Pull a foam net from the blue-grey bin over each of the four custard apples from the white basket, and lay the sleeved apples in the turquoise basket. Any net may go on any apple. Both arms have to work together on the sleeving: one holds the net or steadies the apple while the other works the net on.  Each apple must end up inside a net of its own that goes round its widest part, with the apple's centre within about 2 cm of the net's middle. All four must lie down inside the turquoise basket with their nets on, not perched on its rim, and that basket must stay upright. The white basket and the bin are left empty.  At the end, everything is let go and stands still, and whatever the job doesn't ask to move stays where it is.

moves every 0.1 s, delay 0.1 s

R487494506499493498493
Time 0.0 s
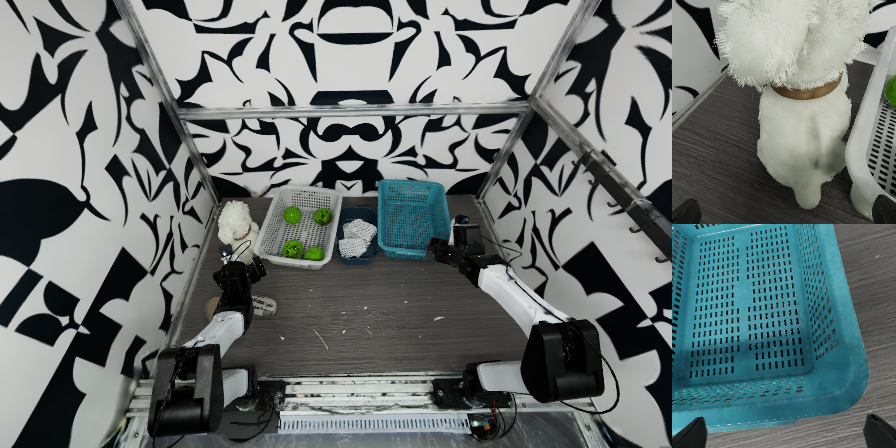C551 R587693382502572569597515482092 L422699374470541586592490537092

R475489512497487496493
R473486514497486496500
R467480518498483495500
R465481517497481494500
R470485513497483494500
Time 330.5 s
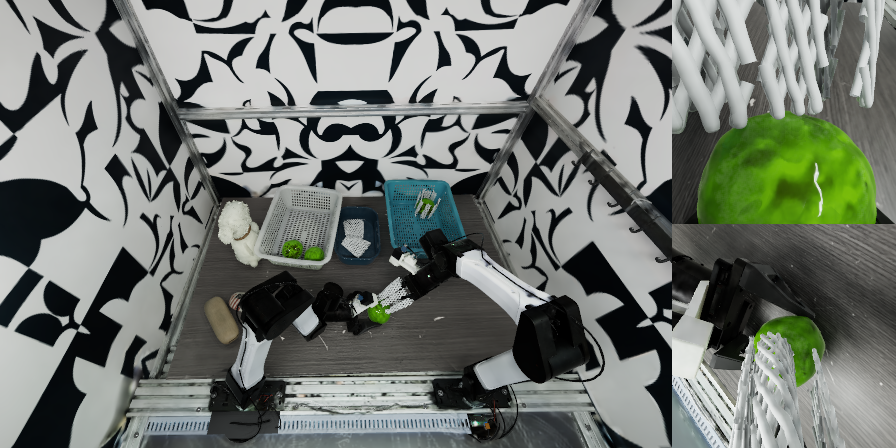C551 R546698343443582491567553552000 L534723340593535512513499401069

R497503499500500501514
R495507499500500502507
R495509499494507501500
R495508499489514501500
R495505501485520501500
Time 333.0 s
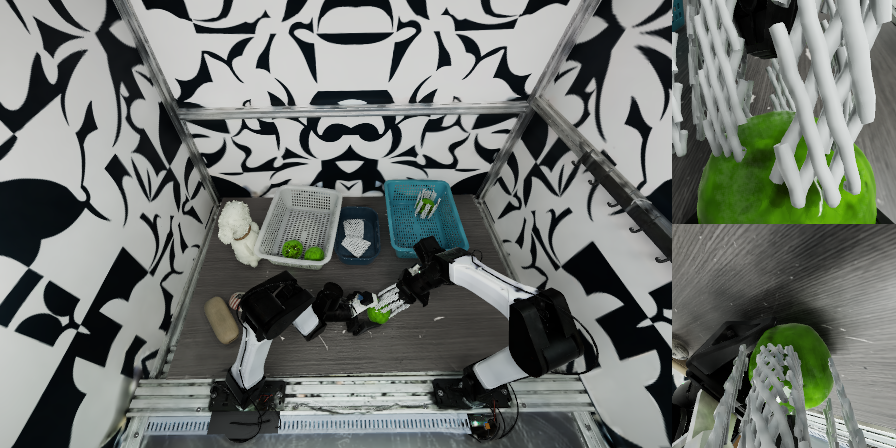C551 R543706343439579491569547445004 L534724340592536512513499401069

R499500498 L501498500
L501498500
L501498500
hold
L501498500
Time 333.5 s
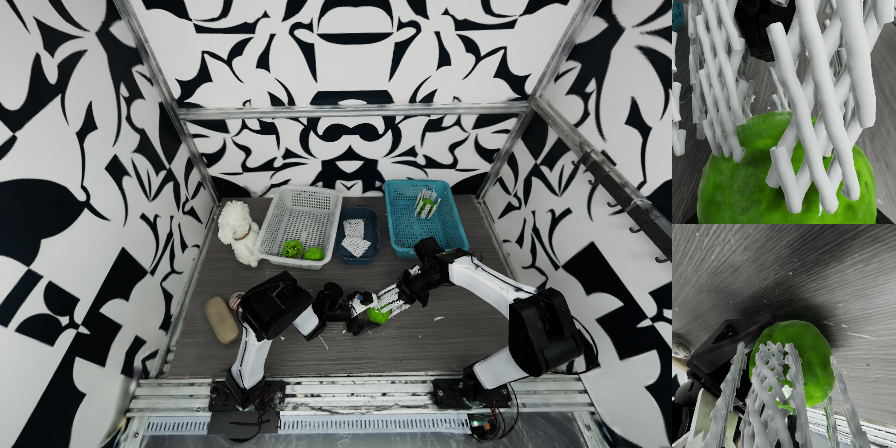C551 R543706343439578491569547445004 L534724340592536512513499401069

hold
R500500500505494500513
R500500500510488501513
R499501500515482502509
R499501500517479502500
R499501500519477502500
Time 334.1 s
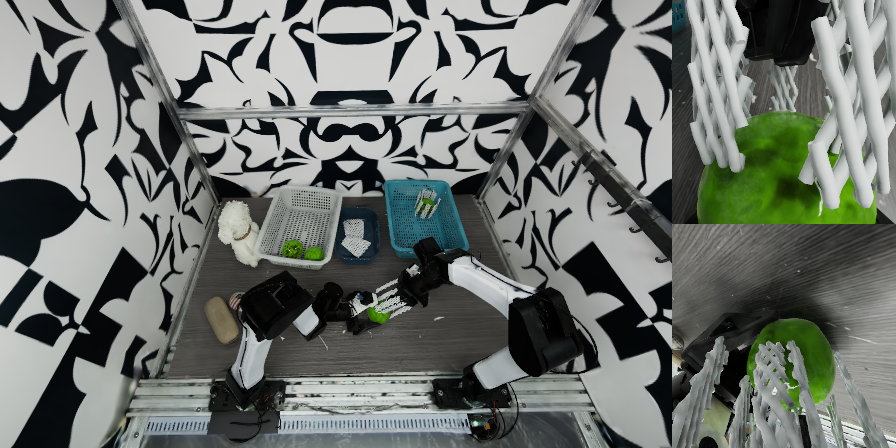C551 R542706342439578490575553460017 L534724340592536513514499401069

R499502501520476502500
R499502501521476503500
R498503502521476503500
R498503502521475503500
R497501503522475503500
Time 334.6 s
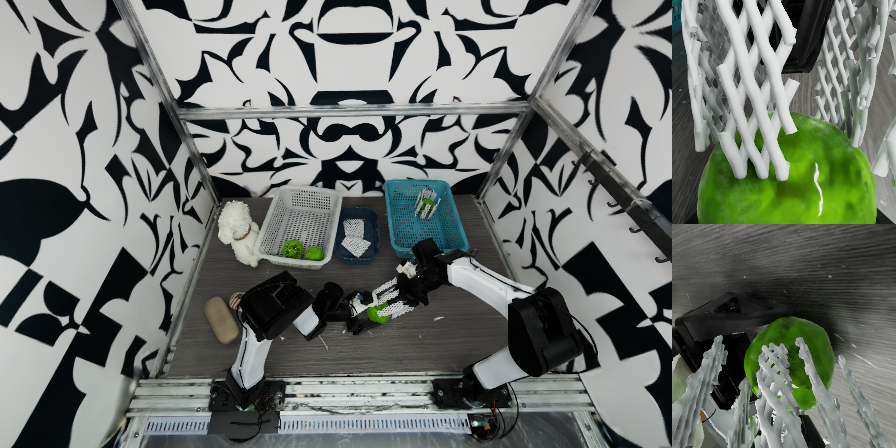C551 R542707341439578489579560489017 L534724340592536513514499401069

R497502503522475503500
R497502503522476503500
R498502503517482502500
R499502503512488501500
R500501504508493501500
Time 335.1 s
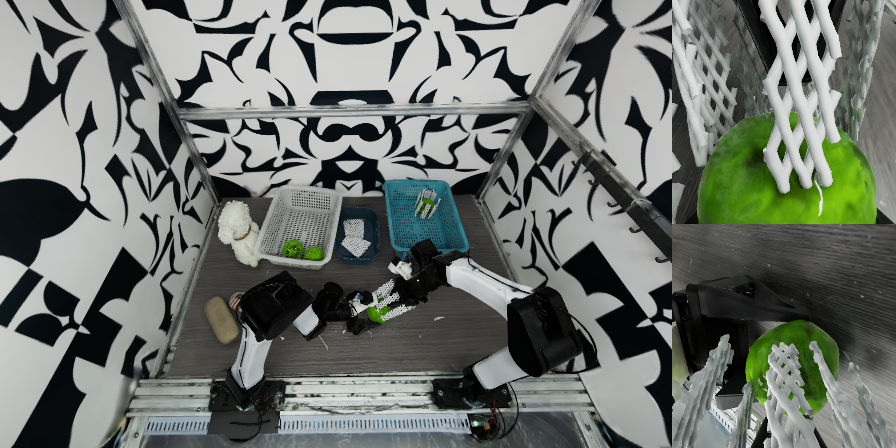C551 R540707341439578489576562518017 L534723340592536513514499401069

R500501504506496500500
R500501504505497500500
R500501504504498500500
R501500504503498500500
R501500503
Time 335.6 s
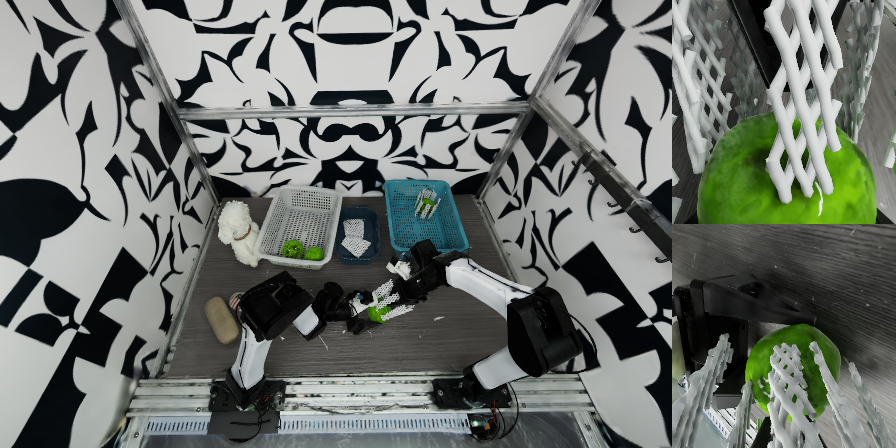C551 R540707342439578489575562524017 L534723341593535513514500401069

R501500502
R501500502 L499502499
R501500502
R501500502 L500502499
L500502499
L500502499
R500500501495507499500
R499501500491514498500
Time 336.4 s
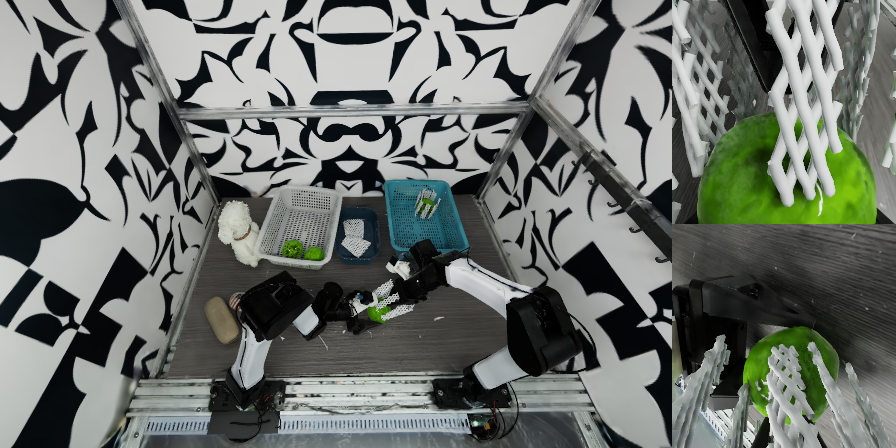C551 R540707342439578489575562524017 L534723340593535513514500401069

R498502500486519498500
R497503500484522498500 L499502500
R497503498482523498500 L499502500
R496505497481523498500 L499503500
R496505496480523498500 L499503499
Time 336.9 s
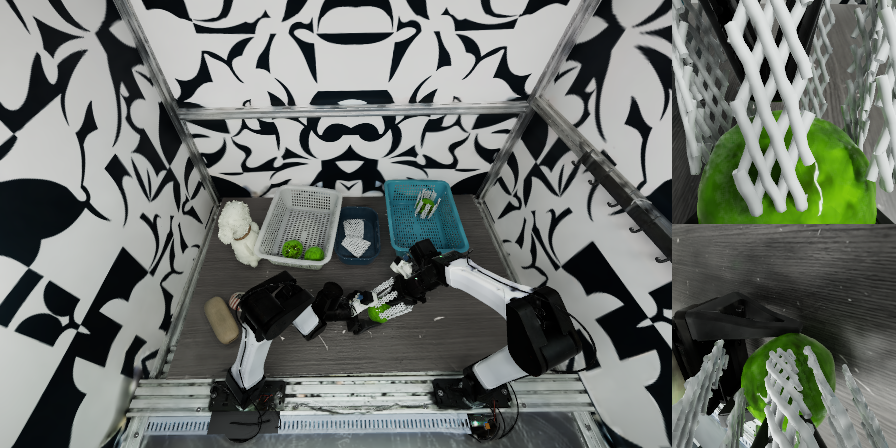C551 R540708343439579492579560493017 L534722340593535512513500401069

R495506496480524498500 L499503500
R496505495484518499500 L499503500
R497504495489511499500 L499503500
R498502496493506500500 L499503500
R498502496496503500500 L500502500
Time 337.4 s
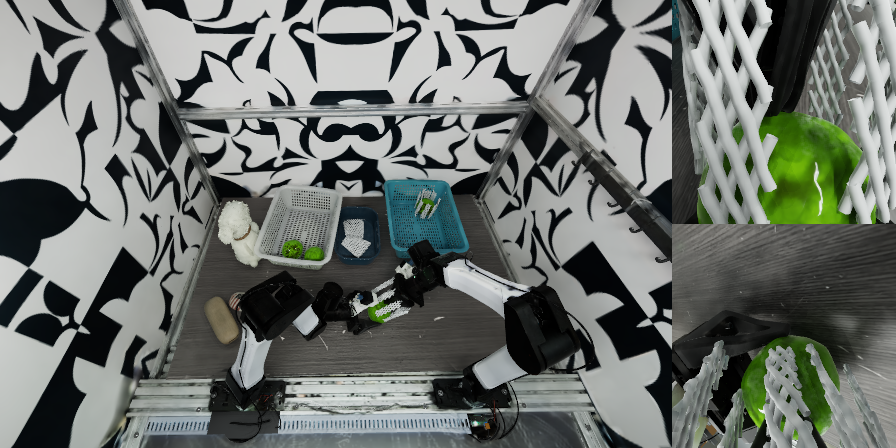C551 R540709343439579491578557472017 L534723340593535512513500401069

R498501496497502500500
R498501496497502500500
R498501496
R499501497
R499500497
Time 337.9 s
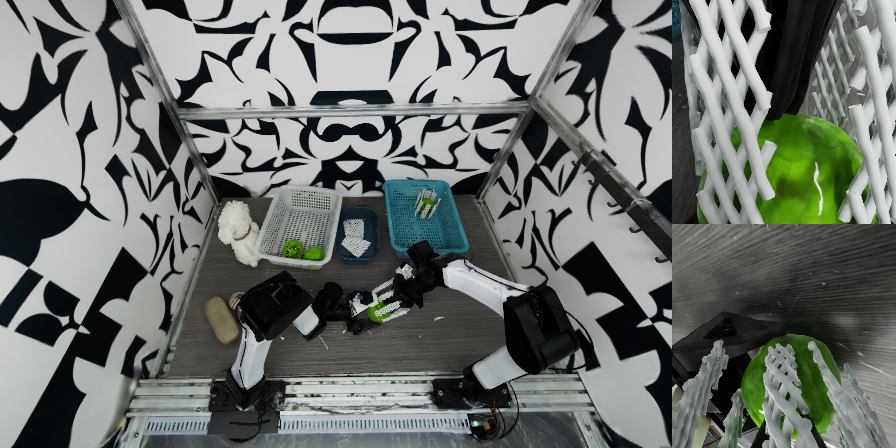C551 R539710342439579491577556469017 L534723340593535512513499401069

R500500498
hold
hold
hold
hold
R500499499500499501482
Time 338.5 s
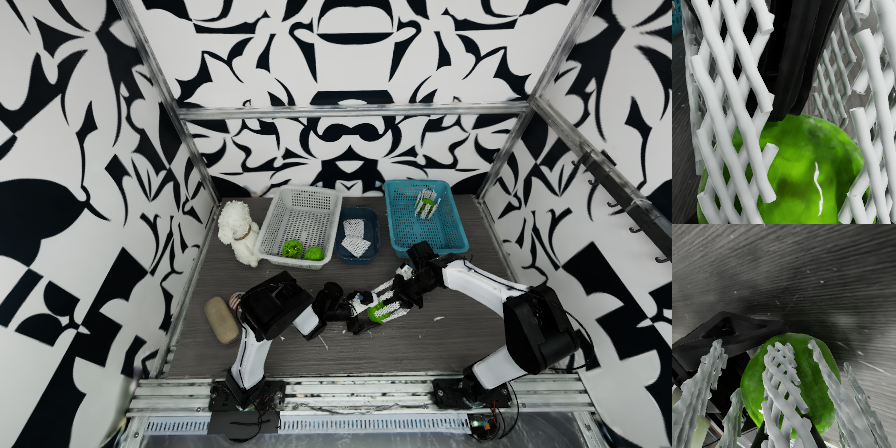C551 R539710342439579491577556469012 L534723340593536512513499401069

R500499499500499501482
R500499499500499500494
hold
hold
hold
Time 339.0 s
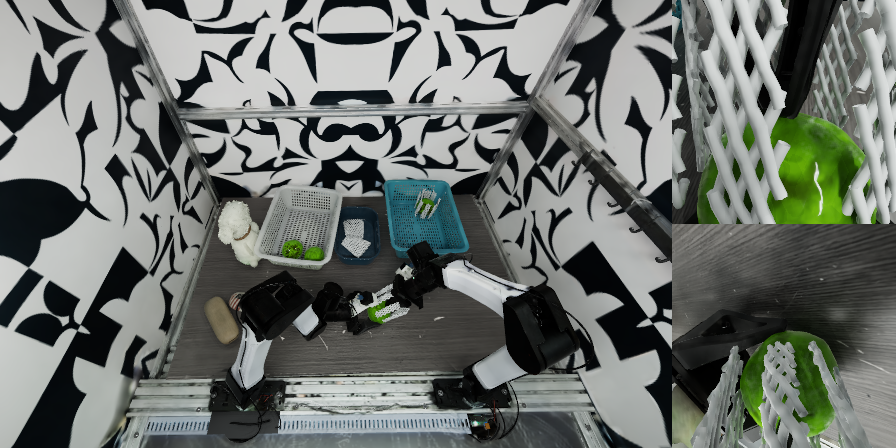C551 R539710342439579490577556469000 L534723340593536512513499401069

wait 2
R500498501
R500498501
R500498502
R499498502
R499498502
R499498502
R499498502
R499498502
R499498502
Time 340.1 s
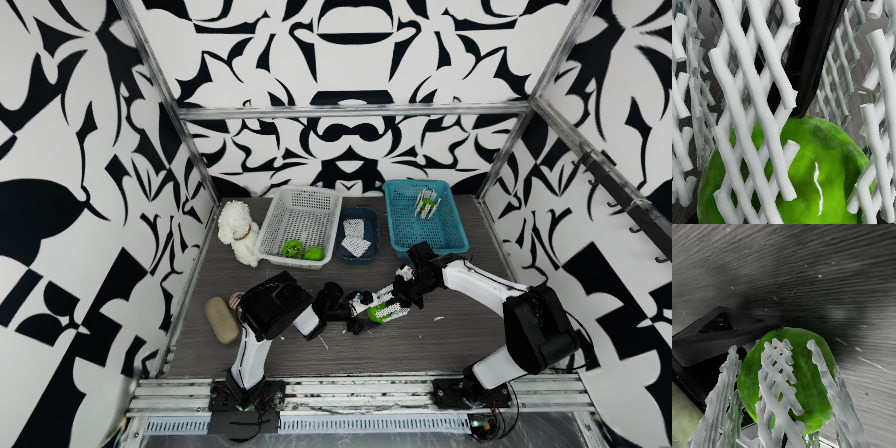C551 R539710341439579490577555469000 L534723340593536513514499401069

R500499502
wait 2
R501498501
R503496501
R504495501
R505494501
R504495501 L499502499
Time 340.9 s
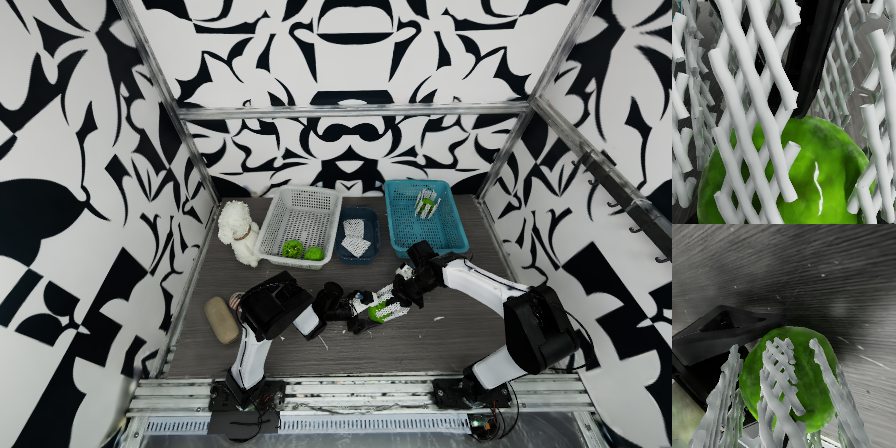C551 R539709341439579489578555469000 L534723341593535513514500401069

R504496501 L499502498
R504497502 L499502498
R503497502 L499502498
R503497502 L499502499
R503497502 L499502499
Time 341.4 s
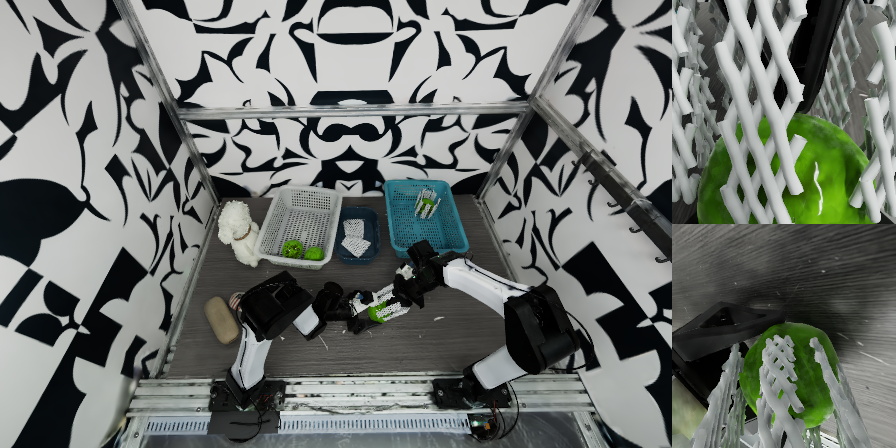C551 R540709341439579488578555469000 L534723341593535513514500401069

R503497502 L499502499
R502498502 L499502499
R501498501 L499502498
L499502498
L499502499
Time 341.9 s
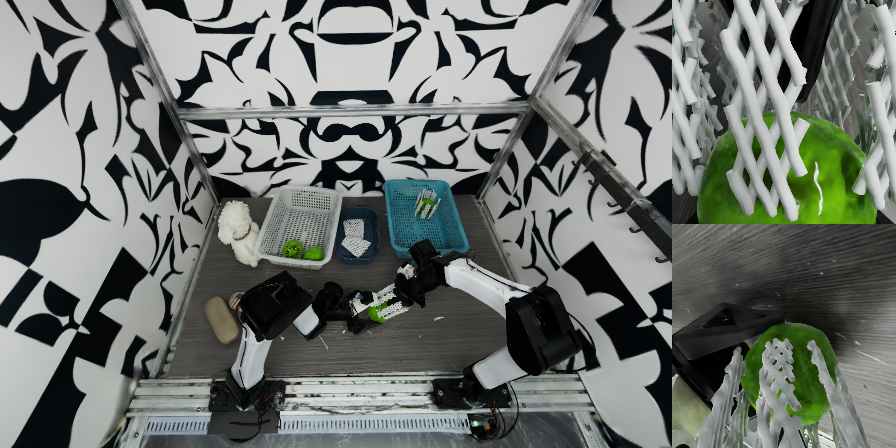C551 R540708342439579489577556470000 L534723341593535513514500401069

L499501499
L499502499
L499502498
R499502500505495501500 L499502499
R498504499509490501500 L499502499
R497505499512485502500 L499503499
R497507498514483502500 L500503499
R498509497514482501500 L500502499
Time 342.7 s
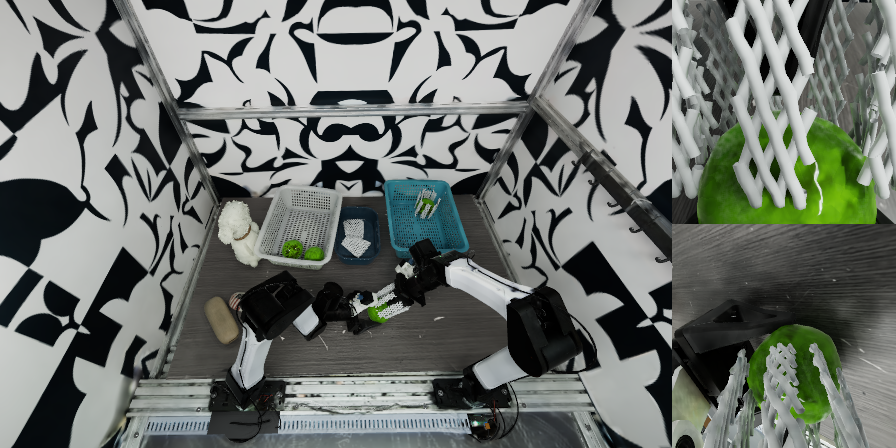C551 R540707343438578491578560486000 L534724340593536513514499401069

R497510496514481501500
R497511495514480501500
R497512494514479501500
R497512493510484500500
R497512492506489499500
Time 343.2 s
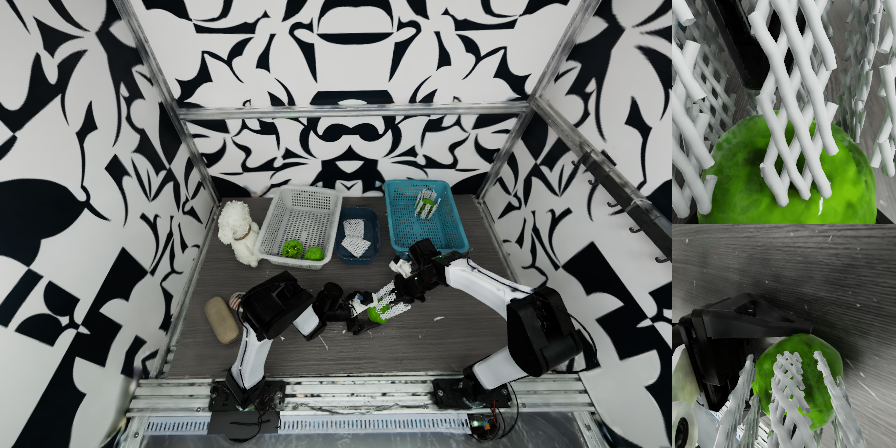C551 R539707343438578492577563511000 L534724340592536513514499401069

R498512492502494499500
R499512492500496499500
R499512492499497499500
R499512492499498498500
R499510493
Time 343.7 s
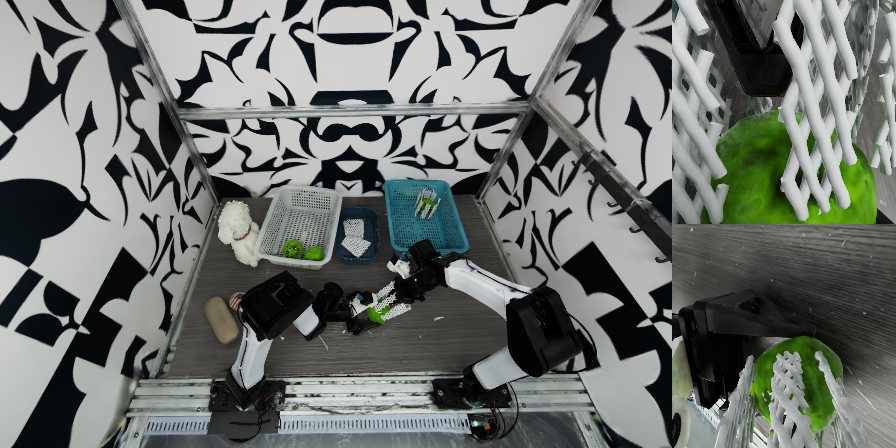C551 R539708342438578492577562516000 L534724340593536513514499401069

R499507496
R500504499
R501503500
R501503500
R501503500
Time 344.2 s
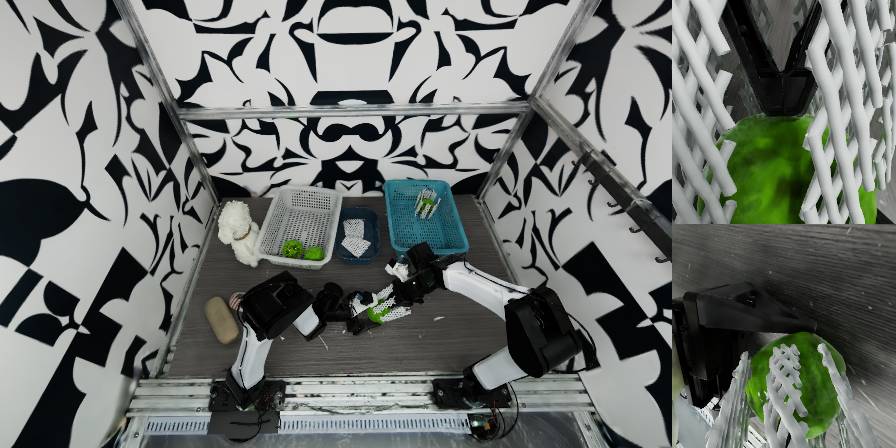C551 R538710341439579491577562517000 L534724340593536513514499401069

R501502500
hold
hold
hold
L500499500500500500523
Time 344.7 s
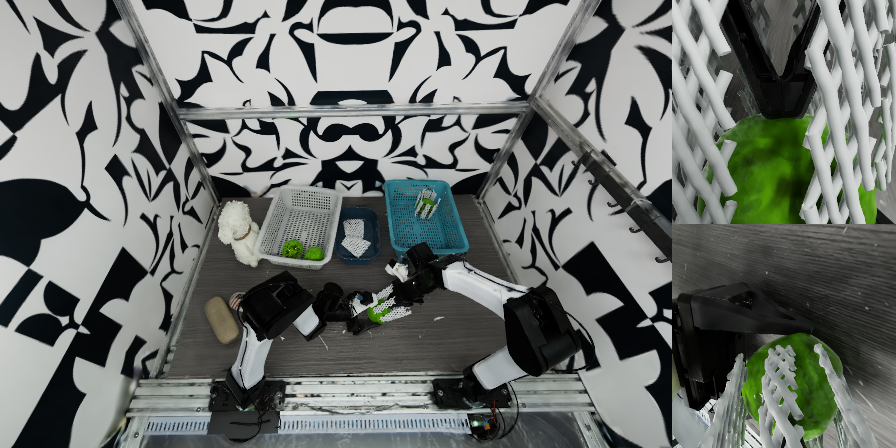C551 R539710342439579491577561516000 L534724340593536513514499401072

L500499500500500500523
L500500500500500500516
hold
hold
hold
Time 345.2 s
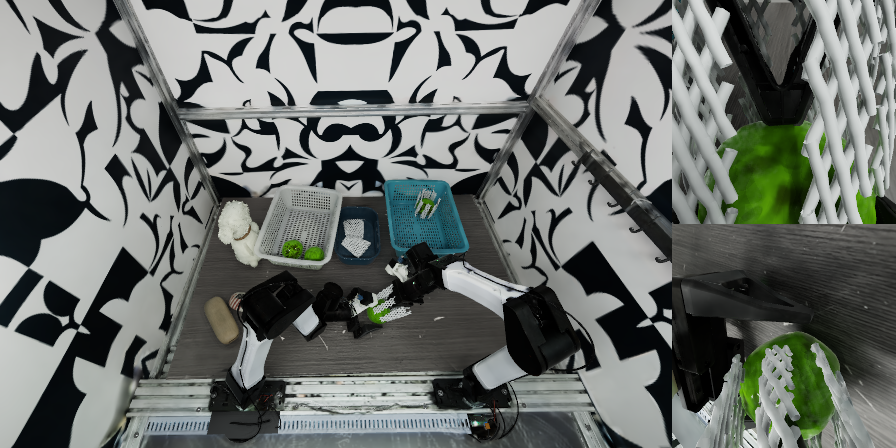C551 R539710341439579490577561515000 L534723340593535512513499401091

L502497500
L504493500
L506489502
L508483504
L510478504
L511478503
L507485503
